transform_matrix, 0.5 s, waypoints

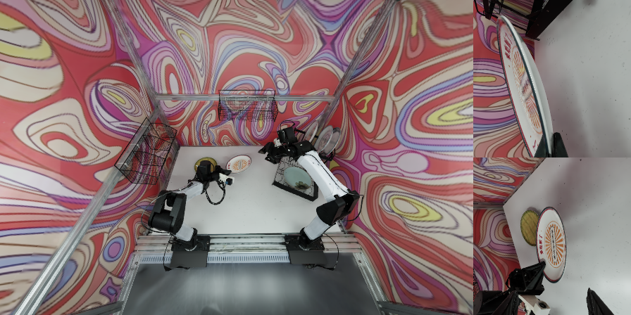R 383 -90 307, 45 52 -72, -29 -68 -67, 60. L 370 104 159, 51 -78 -37, -51 8 -86, 5. Camera -120 63 892, 64 -1 -77, 0 -100 0
right matrix: 0.844 -0.291 0.451 0.383 -0.514 -0.680 0.523 -0.090 0.154 -0.673 -0.724 0.307; gripper: 0.060
left matrix: -0.696 -0.508 0.508 0.370 -0.625 0.080 -0.776 0.104 0.353 -0.858 -0.373 0.159; gripper: 0.005

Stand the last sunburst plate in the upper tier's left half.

right matrix: 0.891 -0.321 0.321 0.373 -0.453 -0.683 0.573 -0.068 0.035 -0.656 -0.754 0.275
left matrix: -0.772 -0.415 0.481 0.371 -0.557 0.078 -0.826 0.090 0.305 -0.907 -0.292 0.187; gripper: 0.000
